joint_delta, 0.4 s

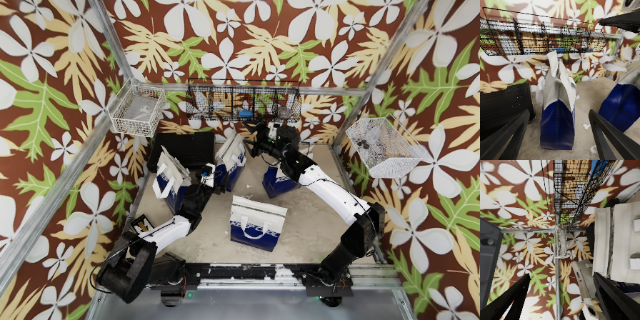R joints 33 97 91 2 -13 89, 426 35 392, 67 74 -8, -5 -6 -100, 92. L joints -25 72 25 47 -3 0, 361 150 222, 93 -37 -2, -37 -93 0, 89. Camera -108 65 889, 63 -1 -78, 0 -100 2

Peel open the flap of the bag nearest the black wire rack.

done
